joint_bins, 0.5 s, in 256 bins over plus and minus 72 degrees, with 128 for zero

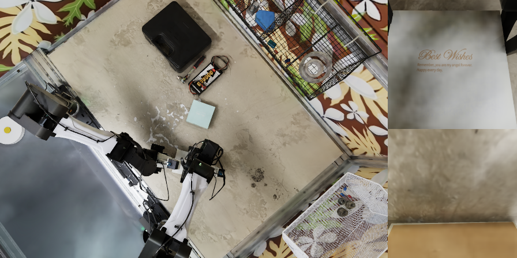R joints 23 97 54 -49 -9 76, 231 -175 23, -11 13 -99, -80 -60 1, 91. L joints -72 111 54 9 -15 -14, 181 -116 24, 42 -54 -72, -80 -61 -1, 12. Camera 278 -135 924, 6 7 -100, 77 -63 0

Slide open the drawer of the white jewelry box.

128 128 128 128 128 128 238 125 117 115 129 125 124 26
